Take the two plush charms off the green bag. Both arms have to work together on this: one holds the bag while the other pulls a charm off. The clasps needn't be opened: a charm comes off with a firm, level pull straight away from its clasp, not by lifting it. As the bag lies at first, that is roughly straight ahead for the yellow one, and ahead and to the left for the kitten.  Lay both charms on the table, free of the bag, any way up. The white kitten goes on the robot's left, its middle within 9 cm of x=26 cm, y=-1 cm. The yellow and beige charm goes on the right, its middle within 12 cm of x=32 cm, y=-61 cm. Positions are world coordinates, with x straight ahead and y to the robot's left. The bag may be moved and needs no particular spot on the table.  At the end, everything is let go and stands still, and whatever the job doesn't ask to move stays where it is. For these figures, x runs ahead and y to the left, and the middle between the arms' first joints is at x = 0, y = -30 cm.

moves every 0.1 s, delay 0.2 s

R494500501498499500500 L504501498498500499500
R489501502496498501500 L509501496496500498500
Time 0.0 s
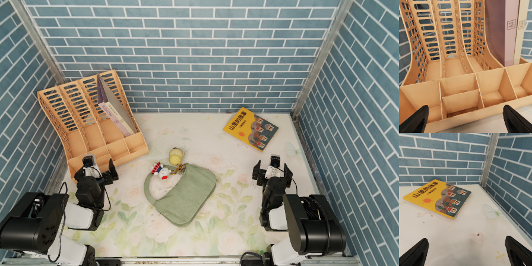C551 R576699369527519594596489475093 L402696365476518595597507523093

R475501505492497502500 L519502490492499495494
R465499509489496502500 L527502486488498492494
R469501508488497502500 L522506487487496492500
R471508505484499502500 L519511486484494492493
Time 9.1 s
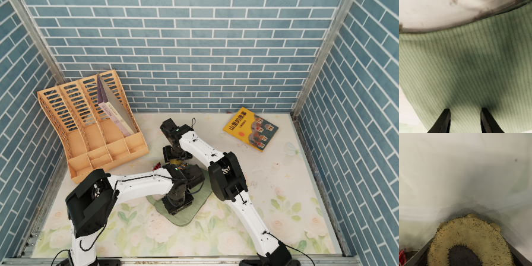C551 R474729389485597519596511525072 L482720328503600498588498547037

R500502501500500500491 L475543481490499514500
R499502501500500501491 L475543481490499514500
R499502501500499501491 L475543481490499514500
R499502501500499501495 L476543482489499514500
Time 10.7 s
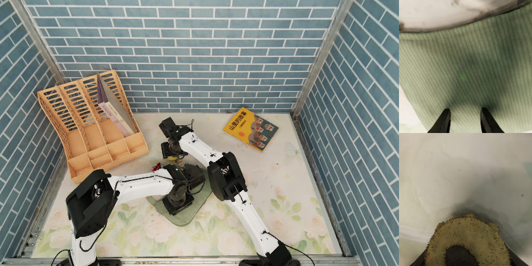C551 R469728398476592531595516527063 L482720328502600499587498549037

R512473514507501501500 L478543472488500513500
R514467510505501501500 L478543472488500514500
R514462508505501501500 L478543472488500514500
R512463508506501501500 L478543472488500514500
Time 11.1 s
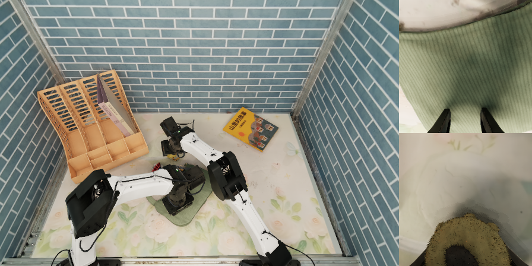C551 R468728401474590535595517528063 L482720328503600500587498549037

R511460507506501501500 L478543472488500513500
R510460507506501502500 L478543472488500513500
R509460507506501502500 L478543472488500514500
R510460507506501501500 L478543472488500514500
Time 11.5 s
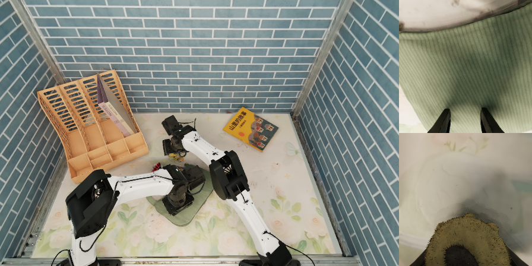C551 R470726401474590535595516527063 L482720328503600500587498549037

R511461506505501501500 L478543472488500514500
R511461506505501501500 L478543472488500514500
R511461508506501502500 L478543472488500514500
R509462509507501502500 L478543472488500513500
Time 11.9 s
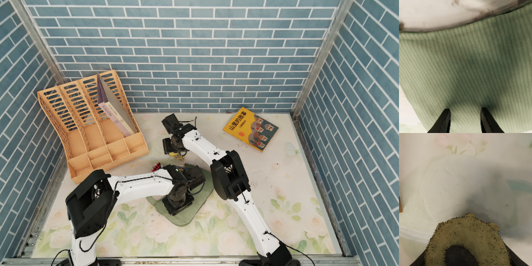C551 R470723401474590535595516528063 L482720328503600500587498549037

R508463509507501502500 L478543472488501513500
R507467508506501502500 L478543472488501513500
R507470508506501502500 L478543472488501514500
R507471508506501502500 L478543472487501514500
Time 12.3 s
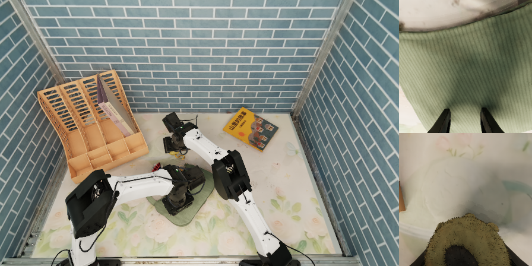C551 R471721401474590535595516528063 L482720328503600500587498549037

R507471508506501502500 L478543472487501514500
R506470509506501502500 L478543472487501514500
R506468510506501502500 L478543472487501514500
R506468510506501502500 L478543472487501514500
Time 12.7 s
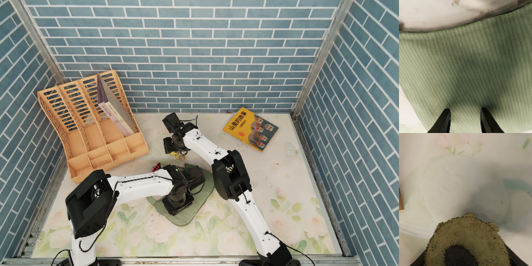C551 R472721400475590534595516527063 L482720328503600500587498549037

R506468510507501502500 L478543472487500514500
R505467511507501503500 L478543472487501514500
R505467511507501503500 L478543472487500513500
R505467511507501503500 L478543472487501513500
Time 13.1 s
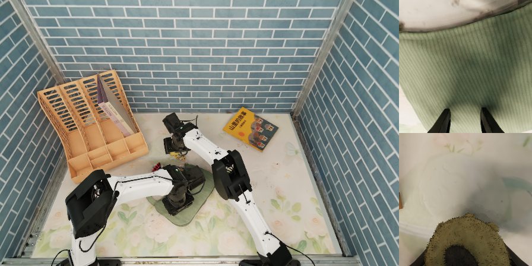C551 R472722400475591534595516527063 L482720328503600500587498549037

R505467511507501503500 L478543472487501514500
R505467511507501503500 L478543472487501514500
R504470510507501502500 L478543472487500514500
R503478508505501502500 L478543472487500514500
R501490505503501500500 L478543472487501514500
R500500502 L478543472487501513500
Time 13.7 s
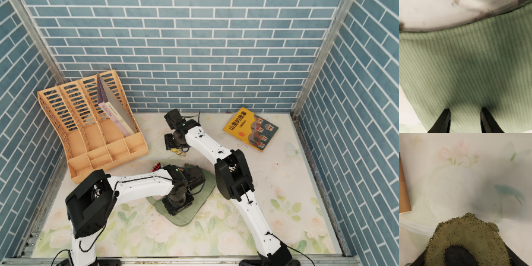C551 R473715402473589538595517527063 L482720328503600500587498549037

R499502502 L478543472487501513500
R499502502 L478543472487501514500
R499502502 L478543472487501514500
R499503501 L478543472487501514500
R499503501 L478543472487501514500
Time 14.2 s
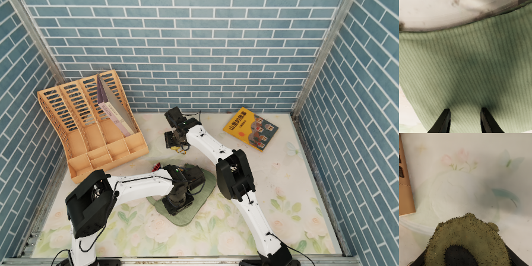C551 R473713402473588539595517527063 L482720328503600500587498549037

R499504501 L478543472487501514500
R499504501 L478543472487501514500
R499505500 L478543472487500514500
R500506500 L478543472487500513500
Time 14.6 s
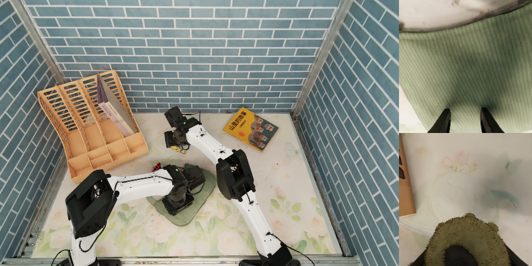C551 R473712403473588540595517527063 L482720328503600500587498549037

R499506500 L478543472487501514500
R507506496 L478543472487501514500
R514505492498500499500 L478543472487501514500
R527504486497500498500 L481536476489500512500
R535497486 L484528480491500510500
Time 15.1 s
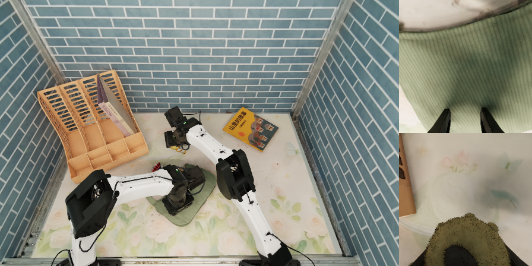C551 R474713402474588539595516527063 L482720328503600500587498549037

R538493485499499500500 L487522483492500508500
R537492485499499501500 L489511488495500506500
R534495485 L493498495497499503500
R534500481498498501500 L497487501500498500500
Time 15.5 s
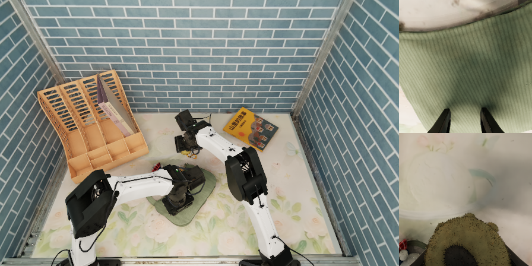C551 R487713396478591536596513525063 L482720328503600500587498549037

R524503485498497501500 L498485502
R524502486498497501500 L495474508501495497500
R526502485497497500500 L491464514501491496500
R533503479496497500500 L485455519502488495500
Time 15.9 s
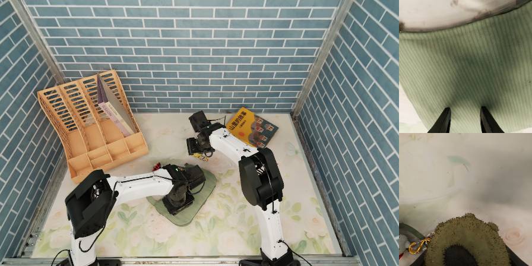C551 R499711391478591535596513524063 L483719329504600500587497549037

R526502484497498500500 L485461515501489496500
R527503482496498500500 L480472517500490500509
R528504480496497500500 L476482521499489504509
R534507475494497499500 L473485529499488506505
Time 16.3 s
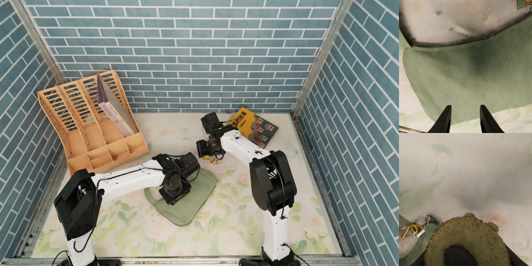C551 R509710387479592533596513524063 L482709335511599505582488556038

R527506481495498499500 L476490523499490507500
R527504481495497500500 L474498523498490509510
R528506477495497500500 L471503524497490511510
R535508471493497499500 L468503532497488512506
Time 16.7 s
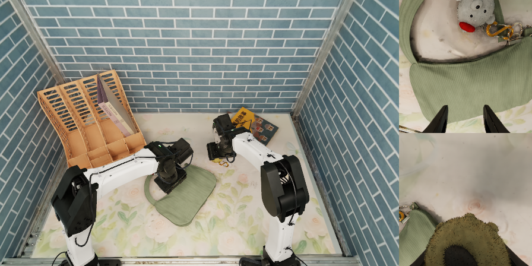C551 R520709383480593532596512524063 L477703345511599509575486564047

R528507477494498499500 L472502525498490511500
R526506478494497499500 L471501524498491511510
R528508475493496500500 L471501524497491512510
R535510470491497499500 L468501531498489512506
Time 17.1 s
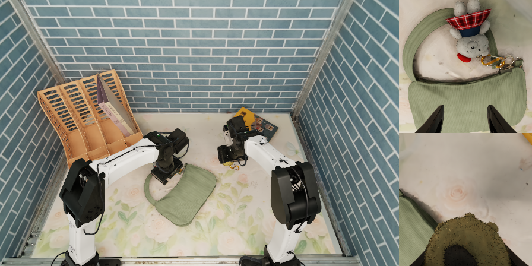C551 R531708378482593531597511523063 L472704355505599509569490571057

R528509475492497500500 L471502524497490511500
R525508475493496500500 L472502514497492511505
R526510473492496500500 L477501510496493510505
R533511468491496500500 L477501511497493510500
